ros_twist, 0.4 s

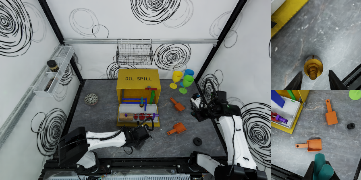R 244 -313 230, 43 16 -89, 36 -93 0, 21. L 136 30 61, 25 -25 -94, -70 -71 0, 47. Camera -119 63 901, 64 -2 -77, -1 -100 1

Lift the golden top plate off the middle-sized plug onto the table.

right_twist: {linear: {x: 0.000, y: 0.000, z: 0.000}, angular: {x: 0.00, y: 0.00, z: 0.00}}
right_gripper: {position: 0.009}
left_twist: {linear: {x: 0.000, y: 0.006, z: -0.020}, angular: {x: 0.04, y: 0.03, z: -0.01}}
left_gripper: {position: 0.047}
